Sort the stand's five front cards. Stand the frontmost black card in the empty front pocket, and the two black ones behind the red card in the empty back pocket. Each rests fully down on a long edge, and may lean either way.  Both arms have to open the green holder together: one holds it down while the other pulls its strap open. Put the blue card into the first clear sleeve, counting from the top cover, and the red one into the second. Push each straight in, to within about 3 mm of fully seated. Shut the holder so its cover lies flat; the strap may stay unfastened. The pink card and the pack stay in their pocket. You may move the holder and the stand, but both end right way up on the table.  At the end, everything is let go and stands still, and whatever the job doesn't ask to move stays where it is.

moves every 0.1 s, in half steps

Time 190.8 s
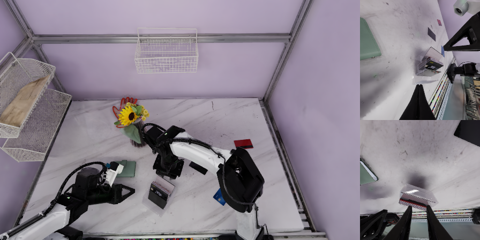C551 R484699335486599493596512475025 L451704324578555530563428470000

R496498511498446527500
R498498511498446527500
R496496509498446527500
R496496509498444527500
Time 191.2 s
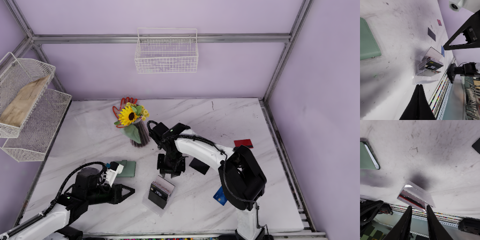C551 R484699336478597487598522499025 L451704324578555530563428470000

R497500507498444527500
R499502506498444527500
R499506506495444526500
R499510506493444524500
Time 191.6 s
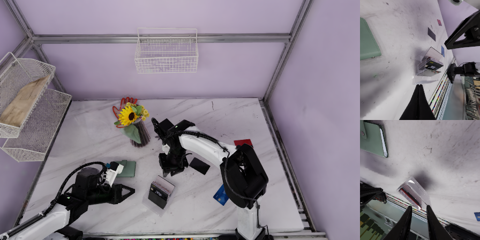C551 R485698336470594480591534523025 L451704324578555530563428470000

R499512506491446524500
R497510507491446524500
R499506506491446526500
R499506504491446526500
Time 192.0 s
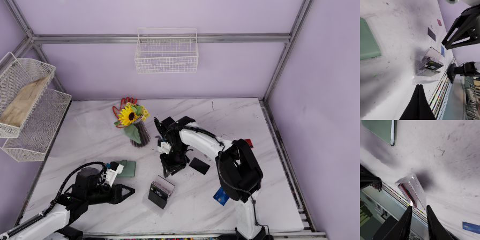C551 R485699337467590470579543544025 L451704324578555530563428470000

R499506504491446526500
R500506502491446526500
R500508500489446527500
R502510498489446527500
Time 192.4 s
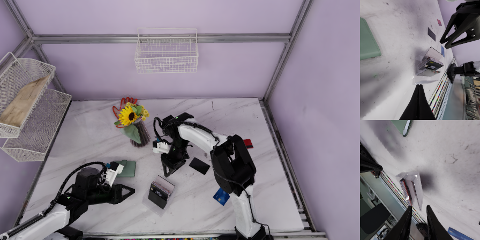C551 R485700338467586461560551562025 L451704324578555530563428470000

R500512492490460519500
R497514488490476512500
R495514487491488508500
R494514489491494506500
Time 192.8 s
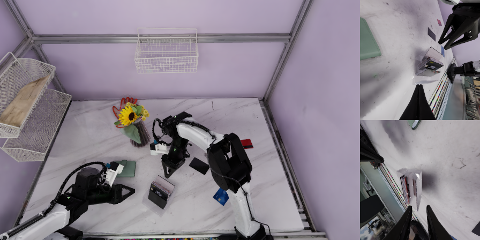C551 R485701337468584456549554568025 L451704324578555530563428470000

R494518489491498504500
R493522487491498504500
R491520488491500504500
R492516490491500504500
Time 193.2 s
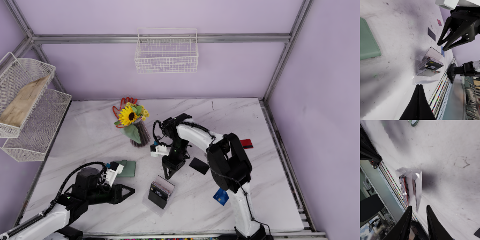C551 R485702337468583455549555568025 L451704324578555530563428470000

R490512492493500504500
R492510493493500504500
R492510493493500504500
R494508493491500504500
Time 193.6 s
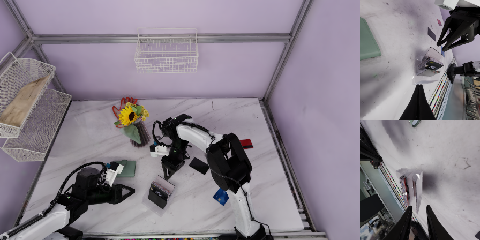C551 R484702336467583455548556568025 L451704324578555530563428470000

R494508493492500502500
R497510495494500501500
R500508498
hold
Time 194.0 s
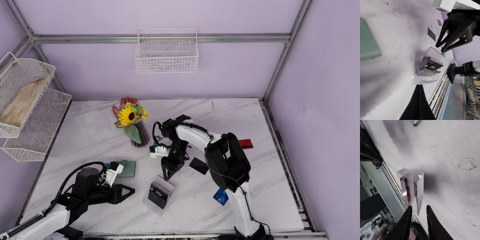C551 R484703336466581453548558566025 L451704324578555530563428470000

hold
hold
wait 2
R500500500500500500494
R500500498500500498494
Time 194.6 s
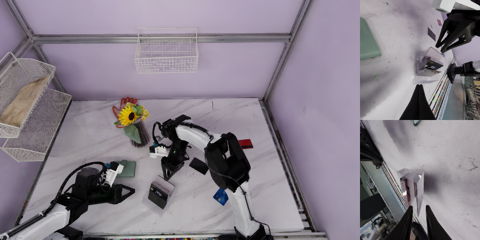C551 R484703336466581453547558566021 L451704324578555530563428470000

R500500498500500498493
R499500496
R496506493
R494510491
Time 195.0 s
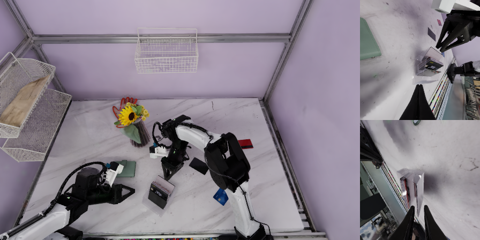C551 R484704335466581452547558566016 L451704324578555530563428470000

R494512489
R492512491
R490514492
R490512494
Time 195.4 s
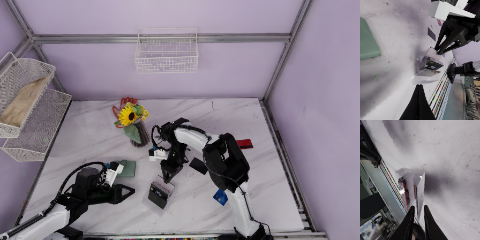C551 R483706333467581452547558566016 L451704324578555530563428470000

R491508496
R494502499
R496500501
hold
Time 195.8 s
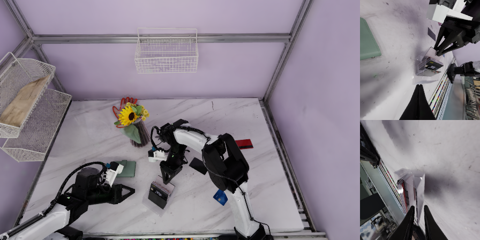C551 R483707333467581452547558567016 L451704324578555530563428470000

hold
hold
hold
R498496498
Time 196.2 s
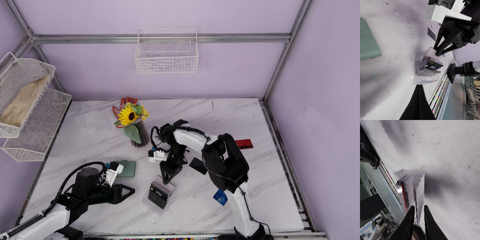C551 R482707333467581452548558566016 L451704324578555530563428470000

R498496498
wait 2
R500496502
hold
R503498503
R503500505
R503500505
R506502507
R506500511
R509496512
R509492514
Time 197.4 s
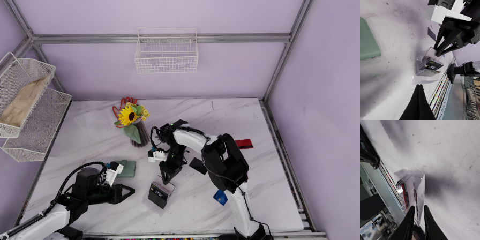C551 R482707333467581452548558566016 L451704324578555530563428470000

R510490516
R512486518
R513486522
R512486520
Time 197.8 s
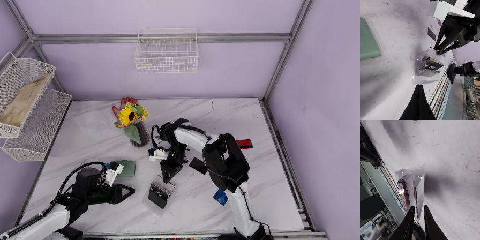C551 R483706334467581452548558566016 L451704324578555530563428470000

R512486520
R512490516
R511496512
R510500510
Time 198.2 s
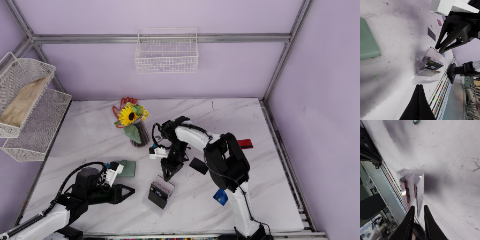C551 R483704335466581452547558566016 L451704324578555530563428470000

R508500510
R508500510
R509500512
R506502511
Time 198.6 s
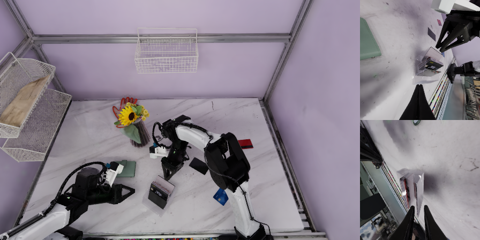C551 R484704336466581453547558566016 L451704324578555530563428470000

R506506507
R504506501
R502506500
hold
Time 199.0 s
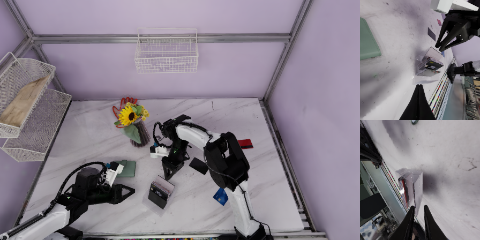C551 R484704336467581452547559566016 L451704324578555530563428470000

hold
hold
R498500498
R497498497
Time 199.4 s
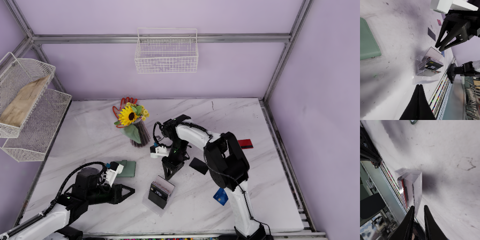C551 R484704336467581452547558566016 L451704324578555530563428470000

R494498493
R492496491
R489504488
R488512482
R485520477
R482524473
R486514483
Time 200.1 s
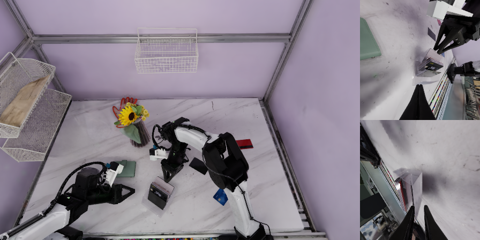C551 R483706334467581451548559565016 L451704324578555530563428470000

R490512492
R493512495
R495512497
R496512499
R498512502
R501510504
R502506508
R502504510
R504500509
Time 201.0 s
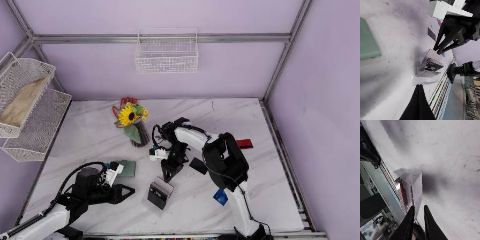C551 R483706334467581451548559565016 L451704324578555530563428470000

R504498511
R507494513
R506494509
R505496503
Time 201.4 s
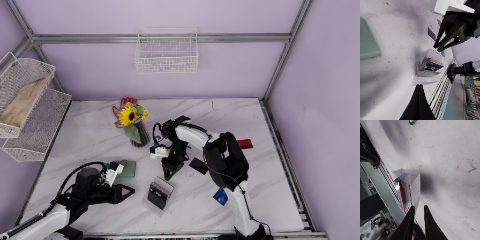C551 R484706336467582453547558566016 L451704324578555530563428470000

hold
hold
hold
R500496498500500500504
R499492496
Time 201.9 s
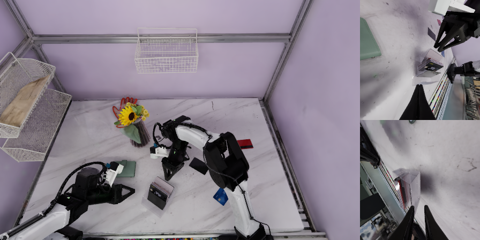C551 R484706336467581452547558566018 L451704324578555530563428470000

R497488495500500500508
R494484493500500502506
R492492490
R489498488
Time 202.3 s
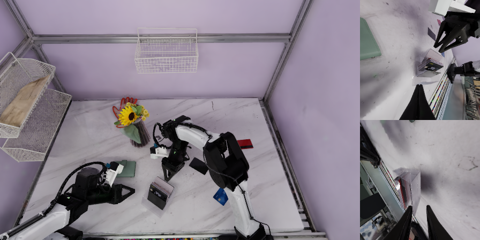C551 R484705336467581452548558566024 L451704324578555530563428470000

R487502486
R486506483
R486508481
R484508481
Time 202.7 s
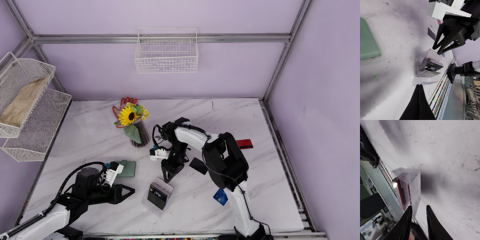C551 R484707335468581451548558566024 L451704324578555530563428470000

R484504485
R484504485
R487504486
R487504488
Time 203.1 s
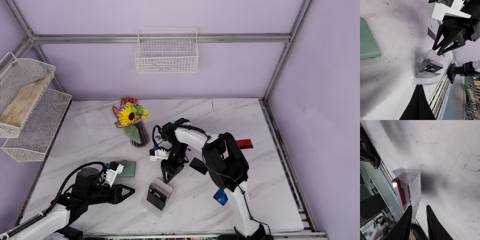C551 R483707334467581451548559565024 L451704324578555530563428470000

R490504490
R490504490
R490504490
R490504492
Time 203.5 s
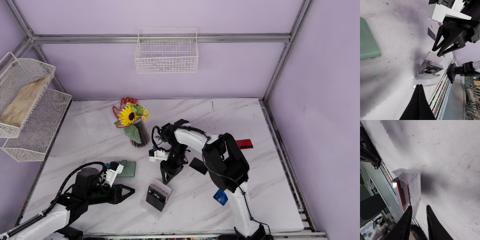C551 R482707333466581452547559565025 L451704324578555530563428470000

R495502495
hold
hold
R503502503
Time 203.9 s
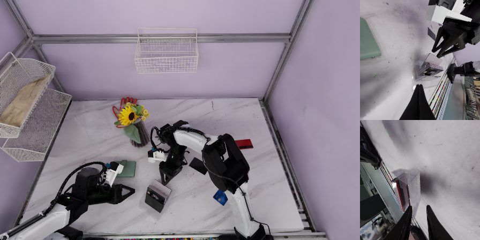C551 R482707333466581452547559566025 L451704324578555530563428470000

R502502502
hold
R500494500
R500492500
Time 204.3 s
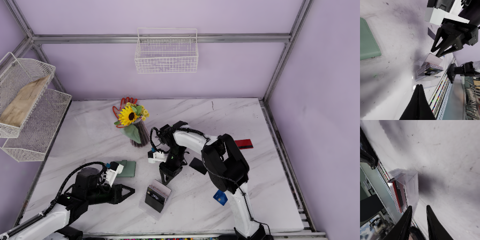C551 R482708333467582453547557567025 L451704324578555530563428470000

R500492500
R500492500
R502480502
R503468505
R499462506
R497460505
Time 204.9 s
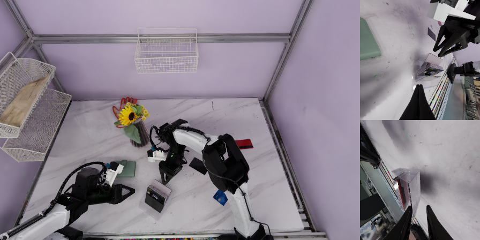C551 R482706333468582453548557567025 L451704324578555530563428470000

R495472497
R494482491
R492488490
R492488493
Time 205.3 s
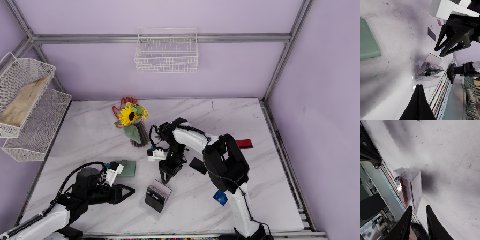C551 R482705333468582452548558566025 L451704324578555530563428470000

R492488493
R494488493
R493488495
R495488495
R495488495
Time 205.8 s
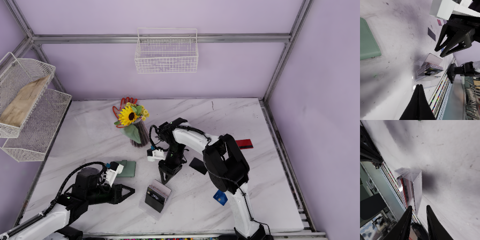C551 R482704332468582452548558566025 L451704324578555530563428470000

R495492497
R496496499
hold
hold
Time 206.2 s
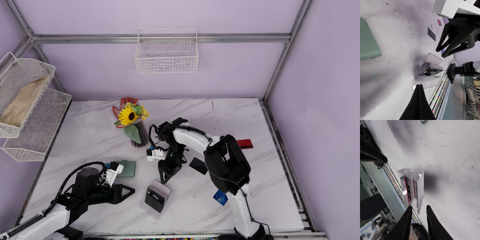C551 R481703332466581452547558566025 L451704324578555530563428470000

hold
hold
R497508497
R496512493
R494514489
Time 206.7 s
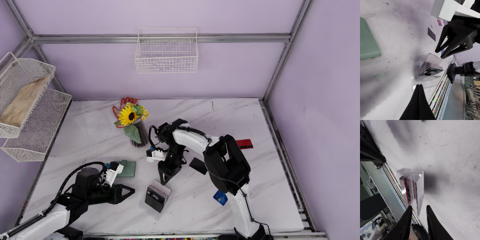C551 R481704331467581452547558566025 L451704324578555530563428470000

R492514491
R490512494
R490512494
R493508497
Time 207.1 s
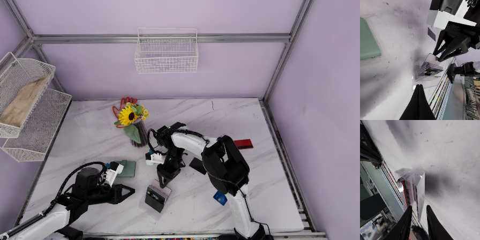C551 R480707329467581452548558566025 L451704324578555530563428470000

R494504499
R497498503
R498498502
hold
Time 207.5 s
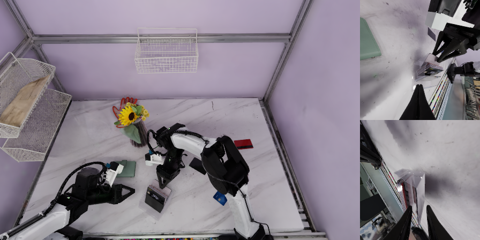C551 R479707329467581452547558566025 L451704324578555530563428470000

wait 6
R503502503
R504506507
R506508509
R506510511
R509512512
R509516514
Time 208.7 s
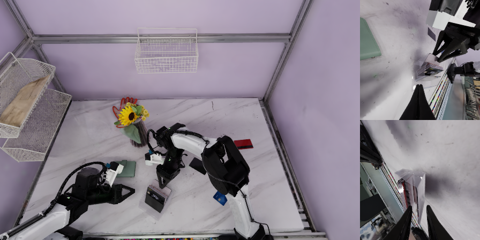C551 R479707329466581453547558566025 L451704324578555530563428470000

R510514516
R512512516
R509508514
R509506514
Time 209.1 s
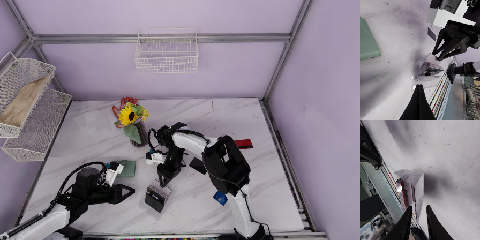C551 R480707330466581453547558566025 L451704324578555530563428470000

R509508514
R509508512
R507508513
R506508511
R506508511
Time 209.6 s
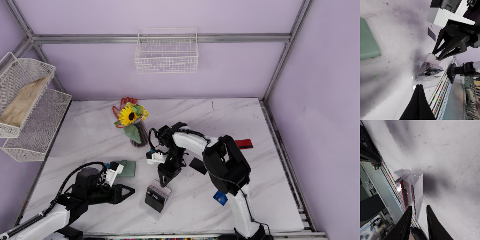C551 R480707331466581453547558567025 L451704324578555530563428470000

R506508511
R506510509
R505512505
R504512499
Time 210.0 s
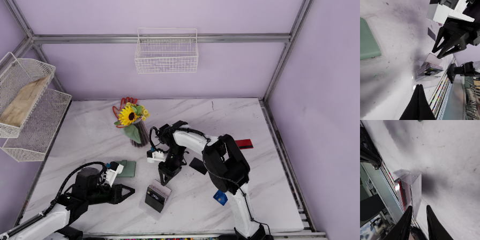C551 R481707332465581453546559566025 L451704324578555530563428470000

R502506500
R502506500
R502506500
R502506500
R502506500
R502506500
R502506500
R502506500
R502506500
R502506500
R499504494
R493502487
R490502484
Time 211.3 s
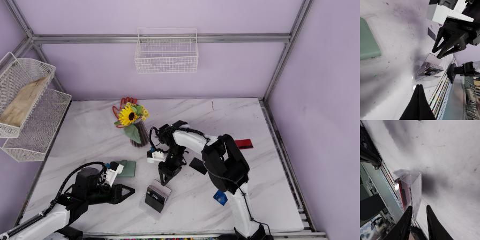C551 R481707332466581452547559566025 L451704324578555530563428470000

R489502480
R487506478
R487508478
R488512480
